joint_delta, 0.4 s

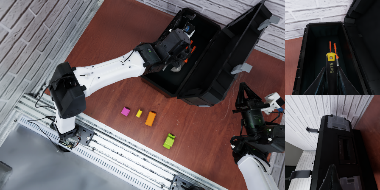R joints -6 90 38 52 -41 90, 434 -245 228, 83 56 -2, -2 0 -100, 0. L joints -34 119 100 -22 -13 -12, 505 12 167, 72 -23 -65, -28 -96 2, 25. Camera 143 3 754, 20 10 -97, 44 -90 -1

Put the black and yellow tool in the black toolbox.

L529654708426441461475
